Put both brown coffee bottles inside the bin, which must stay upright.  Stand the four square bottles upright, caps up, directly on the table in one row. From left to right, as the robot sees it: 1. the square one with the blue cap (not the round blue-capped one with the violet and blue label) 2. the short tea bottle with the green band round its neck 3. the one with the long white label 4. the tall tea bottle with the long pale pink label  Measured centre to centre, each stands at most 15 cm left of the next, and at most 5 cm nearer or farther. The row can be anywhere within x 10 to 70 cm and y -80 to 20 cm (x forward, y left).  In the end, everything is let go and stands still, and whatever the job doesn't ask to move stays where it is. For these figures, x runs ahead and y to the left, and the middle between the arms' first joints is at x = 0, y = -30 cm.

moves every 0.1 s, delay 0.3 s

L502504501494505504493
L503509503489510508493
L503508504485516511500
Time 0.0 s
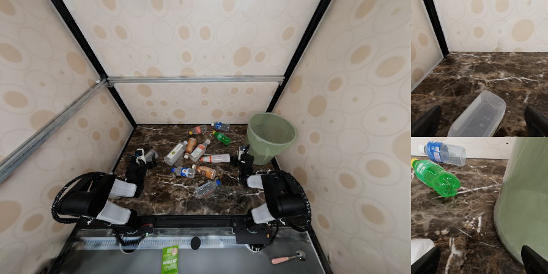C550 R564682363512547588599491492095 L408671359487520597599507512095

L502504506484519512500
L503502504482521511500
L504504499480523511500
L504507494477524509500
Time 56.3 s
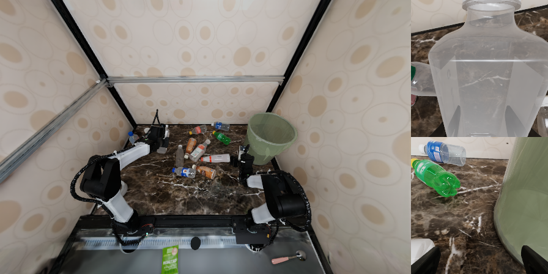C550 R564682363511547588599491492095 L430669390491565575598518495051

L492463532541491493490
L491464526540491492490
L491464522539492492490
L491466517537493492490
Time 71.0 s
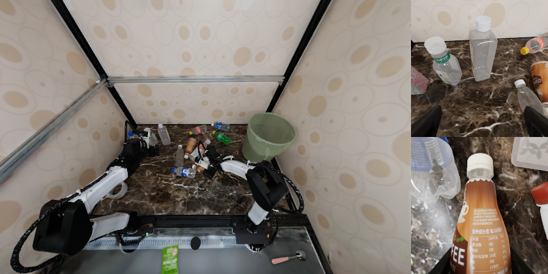C550 R506691336467593516543500590056 L422655367509551585599500489094

R511462498
R515465498498500498490
R518465499499501497490
R525462500500503495490
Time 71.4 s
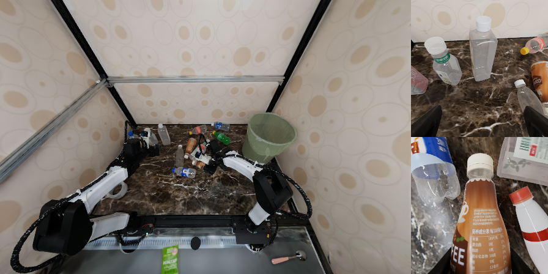C550 R507679339466592517542499591056 L422655367509551585599500489094

R532459502500505494490
R542452505501508493490
R549446507502510493490
R553443507504511493490
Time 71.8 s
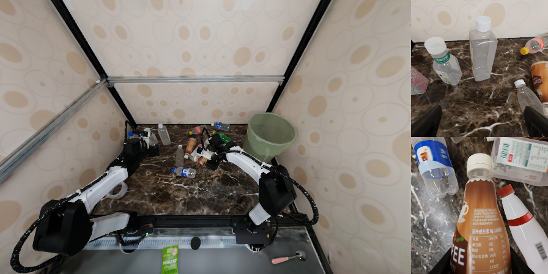C550 R512669341468593518544498590056 L422655367509551585599500489094

R553442506506512494490
R552443504508512494490
R551444504509512495490
R551445505509513495490
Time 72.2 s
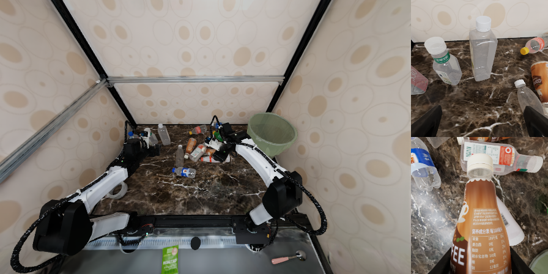C550 R526652348474593527555491583056 L422655367509551585599500489094

R551447506510513494490
R551450507509514494490
R552454507509514493490
R555454506510515493490
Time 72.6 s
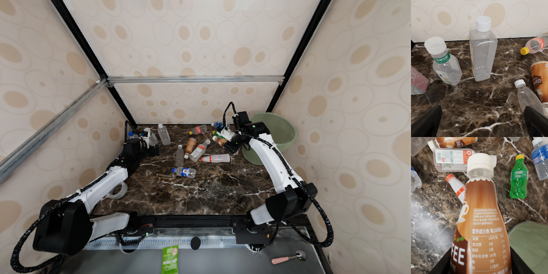C550 R540635353480589541566481573056 L422655367509551585599500489094

R556457506509515492490
R552467506507514492490
R548474507505513492490
R544481506503512493490
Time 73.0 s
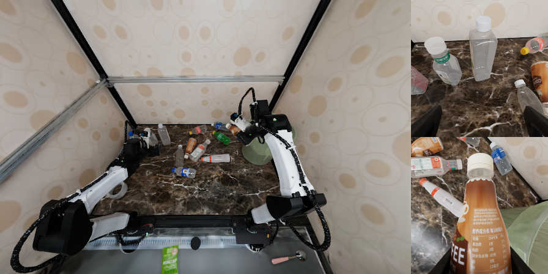C550 R554620356490584553574470561056 L422655367509551585599500489094

R532488504501509494490
R534491505501509495490
R537493506500510495490
R546491510501513494490
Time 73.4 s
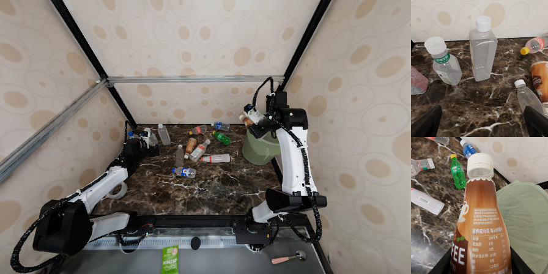C550 R568611359502580560579462548056 L422655367509551585599500489094

R535493507501510495490
R534499506499509495490
R537502506498510495490
R543502509498511495490
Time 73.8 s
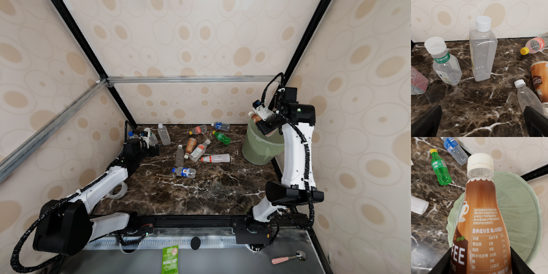C550 R579608362511579560582459539056 L422655367509551585599500489094

R536503507498509496490
R530504505498508497490
R525504503498506497490
R524503503499506497490
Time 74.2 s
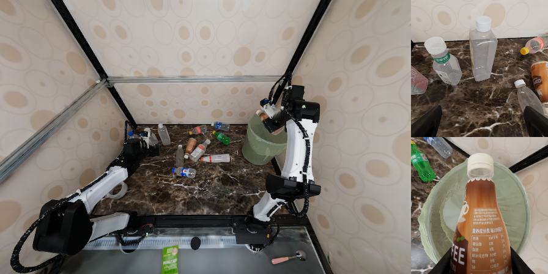C550 R590609365519579558584457533056 L422655367509551585599500489094

R522503503499506497490
R519503503499506498490
R517501503500505498490
R516500502500505498490
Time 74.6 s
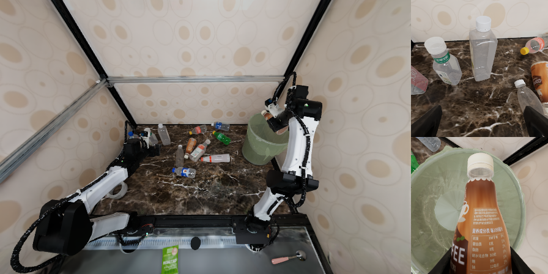C550 R597611367523581555585456529056 L422655367509551585599500489094

R515501501500504498490
R514500501500504498490
R509499501500503499490
R505498501501503500490
